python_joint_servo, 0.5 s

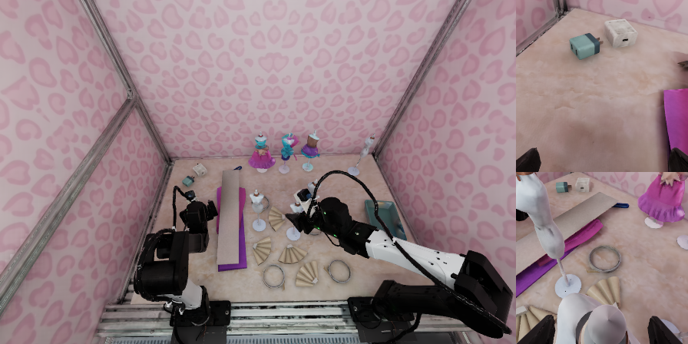R joints 43 72 40 5 0 0, 292 -37 181, 65 60 -46, 68 -74 0, 68. L joints 2 90 24 38 -13 -11, 385 358 74, 84 26 -47, 34 -94 8, 93. Camera -105 90 878, 64 1 -77, -2 -100 -2
right.servo_j([0.744, 1.259, 0.700, 0.085, -0.003, 0.004])
right.gripper.move(0.068)
left.servo_j([0.043, 1.570, 0.420, 0.668, -0.226, -0.199])
left.gripper.move(0.093)

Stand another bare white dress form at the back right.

right.gripper.move(0.048)
